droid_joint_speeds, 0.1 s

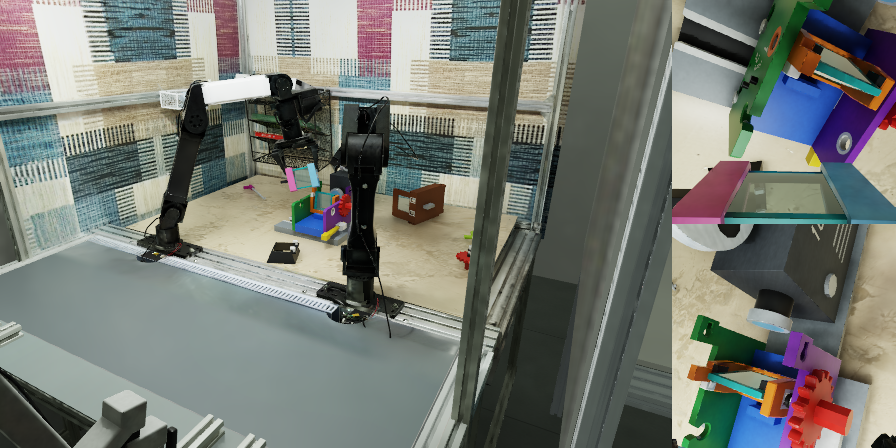R joints 24 73 57 -27 -14 25, 324 -118 191, 54 52 -66, 23 -85 -47, 93. L joints -43 108 115 -85 7 -67, 278 26 212, 5 -22 -97, 39 -89 23, 87. Camera -864 -705 576, 82 44 -37, 47 -88 0

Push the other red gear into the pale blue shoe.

[0.01, -0.02, -0.02, 0.02, 0.01, 0.01, 0.00, 0.01, 0.02, 0.02, 0.00, 0.01, 0.03, 0.21]
